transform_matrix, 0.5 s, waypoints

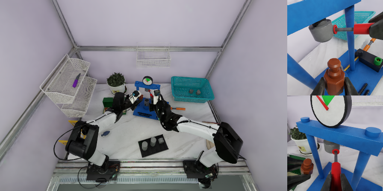R 374 -10 243, 94 28 -20, 29 -96 -1, 14. L 400 78 197, 61 -75 -27, -79 -57 -21, 28. Camera -117 57 869, 63 -1 -77, -1 -100 0
right matrix: 0.193 0.286 0.939 0.374 0.044 -0.958 0.283 -0.010 0.980 -0.013 -0.197 0.243; gripper: 0.014
left matrix: -0.001 -0.793 0.609 0.400 -0.342 -0.572 -0.745 0.078 0.940 -0.209 -0.271 0.197; gripper: 0.028

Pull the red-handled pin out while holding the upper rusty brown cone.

right matrix: 0.191 0.286 0.939 0.374 0.043 -0.958 0.283 -0.010 0.981 -0.014 -0.195 0.243; gripper: 0.000
left matrix: 0.017 -0.934 0.358 0.367 -0.695 -0.268 -0.667 0.102 0.718 -0.238 -0.654 0.152; gripper: 0.017
